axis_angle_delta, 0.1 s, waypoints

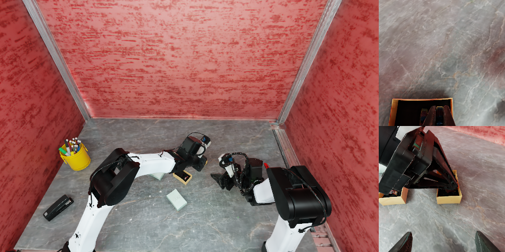R 356 -168 61, 60 69 -41, 75 -66 -1, 63. L 430 -102 48, 55 -48 -69, -66 -75 0, 7. Camera -117 -52 815, 71 1 -71, 2 -100 0

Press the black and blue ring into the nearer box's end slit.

right position: 0.1 0.0 0.0; rotation: 0.28 -0.95 0.10 0.8; gripper: 6.4
left position: -0.1 0.0 -0.9; rotation: -0.32 -0.94 0.11 0.3; gripper: 0.3
